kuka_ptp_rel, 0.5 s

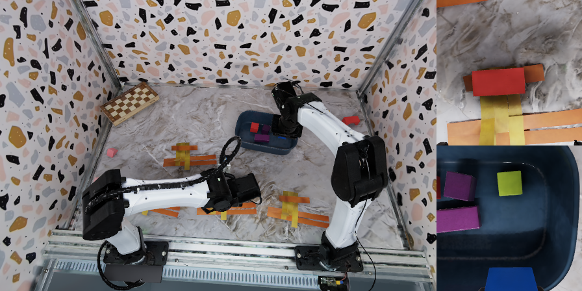R joints 20 109 90 -55 9 30, 404 -186 123, 29 -6 -95, -20 -98 0, 29. L joints -70 92 66 -53 -27 -67, 176 31 114, 48 0 -88, -3 -100 -2, 79. Camera -143 18 893, 54 3 -84, 3 -100 -2

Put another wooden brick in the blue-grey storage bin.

R: PTP_REL {A1 0.12, A2 2.17, A3 2.94, A4 -0.51, A5 0.24, A6 0.31}
R: GRIP(17.3)
L: PTP_REL {A1 -1.51, A2 -1.16, A3 -1.05, A4 -1.40, A5 0.11, A6 -2.14}
L: GRIP(80.5)
